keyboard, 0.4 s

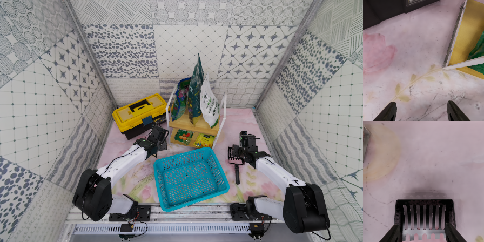R 356 796 434, 8 79 61, 99 -1 -12, 51. L -124 751 444, -2 81 59, 99 -7 13, 60. Camera 878, 1 77 63, 100 -2 0

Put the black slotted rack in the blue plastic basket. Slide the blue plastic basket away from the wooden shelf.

R> a6 f4 s44 k11 j1 x1 L> d24 r21 s44 k7 l1 x1
